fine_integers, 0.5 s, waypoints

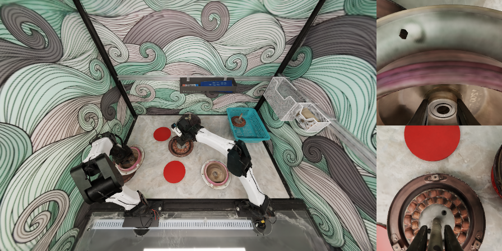R 392 117 110, 35 38 -86, 74 -67 0, 19. L 254 427 96, 10 -20 -98, 72 -66 21, 36. Camera -55 60 795, 65 0 -76, 0 -100 0
39220,11652,10970,-25982,-11466,-7144,1940,25377,42718,9577,26803,11600,208,3619

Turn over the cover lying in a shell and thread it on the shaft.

39902,12401,15325,-25163,-11051,-8628,4000,27857,37808,11098,24242,12166,253,0
